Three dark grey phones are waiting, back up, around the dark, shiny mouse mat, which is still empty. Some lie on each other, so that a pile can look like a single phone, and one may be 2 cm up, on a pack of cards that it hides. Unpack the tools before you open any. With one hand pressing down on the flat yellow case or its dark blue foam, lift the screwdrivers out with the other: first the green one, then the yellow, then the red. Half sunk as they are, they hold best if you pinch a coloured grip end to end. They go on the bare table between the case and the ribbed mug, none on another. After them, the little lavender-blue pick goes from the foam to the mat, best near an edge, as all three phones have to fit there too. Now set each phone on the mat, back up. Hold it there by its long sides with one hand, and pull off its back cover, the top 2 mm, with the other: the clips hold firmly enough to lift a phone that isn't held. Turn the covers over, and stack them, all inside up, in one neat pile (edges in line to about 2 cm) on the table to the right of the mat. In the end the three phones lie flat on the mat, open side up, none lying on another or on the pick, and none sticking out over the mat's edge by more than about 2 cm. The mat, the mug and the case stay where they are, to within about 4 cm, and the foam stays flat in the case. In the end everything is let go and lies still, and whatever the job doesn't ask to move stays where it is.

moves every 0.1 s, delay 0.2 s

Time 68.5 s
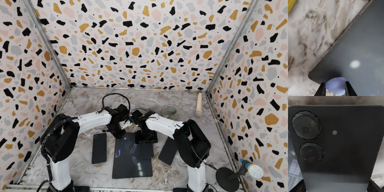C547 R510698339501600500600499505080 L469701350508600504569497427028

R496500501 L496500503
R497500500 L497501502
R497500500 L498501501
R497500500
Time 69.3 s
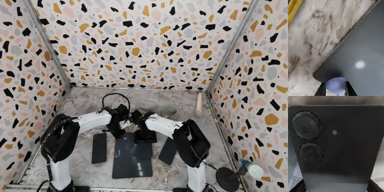C547 R509699340500600501600500505080 L468701351506600507569501427028

L500503500
L500505500
L500507500
L500509500
L501507500
L501506500
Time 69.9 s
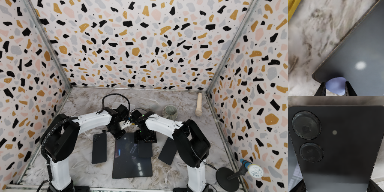C547 R508699340499600501600501504080 L468702351506600507569501427028

R500502500 L501505500499500500514
R500503500 L500505499498500500510
R500506500 L500502499498500500506
R500509499 L500499499
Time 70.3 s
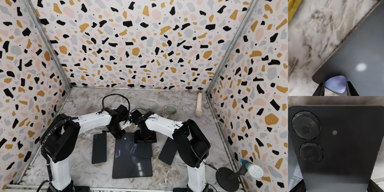C547 R508699340499600501600501504080 L468702351506600507569501427031

R501511499 L499488497499499500500
R501511498 L498477496
R501509498 L497471490505494497500
R501507499 L499465486511490494500
